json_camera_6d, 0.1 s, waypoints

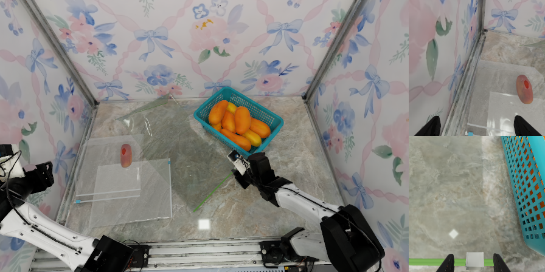R 136 135 921, -40 -13 91, 71 -67 22, 36. L -500 97 658, -22 -38 90, 96 -24 14, 73. Camera 918, -1 -55 -84
{"right": {"position": [0.136, 0.135, 0.921], "rotation": [-0.578, -0.732, -0.360, 0.712, -0.668, 0.215], "gripper": 0.036}, "left": {"position": [-0.500, 0.097, 0.658], "rotation": [-0.166, -0.891, -0.423, 0.961, -0.243, 0.135], "gripper": 0.073}}

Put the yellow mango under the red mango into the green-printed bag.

{"right": {"position": [0.141, 0.127, 0.899], "rotation": [-0.585, -0.731, -0.353, 0.710, -0.671, 0.214], "gripper": 0.036}, "left": {"position": [-0.500, 0.096, 0.658], "rotation": [-0.161, -0.894, -0.417, 0.961, -0.238, 0.141], "gripper": 0.075}}
